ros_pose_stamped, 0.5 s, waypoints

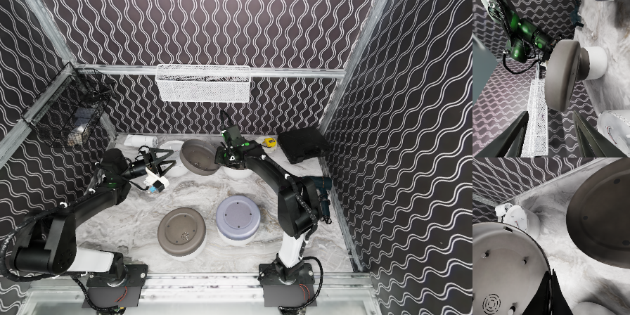R 398 -56 176, 45 42 -79, 3 -89 -45, 4. L 346 126 256, 45 -89 -3, 6 7 -100, 64. Camera -153 -94 885, 62 -3 -78, -1 -100 3
right_pose: {position: {x: 0.3978, y: -0.0558, z: 0.1765}, orientation: {x: -0.946, y: 0.038, z: -0.227, w: 0.229}}
right_gripper: {position: 0.0040}
left_pose: {position: {x: 0.3462, y: 0.1256, z: 0.2560}, orientation: {x: -0.138, y: 0.706, z: -0.669, w: 0.188}}
left_gripper: {position: 0.0636}

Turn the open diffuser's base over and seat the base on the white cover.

right_pose: {position: {x: 0.3976, y: -0.0573, z: 0.1738}, orientation: {x: -0.947, y: 0.038, z: -0.225, w: 0.226}}
right_gripper: {position: 0.0000}
left_pose: {position: {x: 0.3488, y: 0.1053, z: 0.2475}, orientation: {x: -0.138, y: 0.711, z: -0.665, w: 0.182}}
left_gripper: {position: 0.0642}
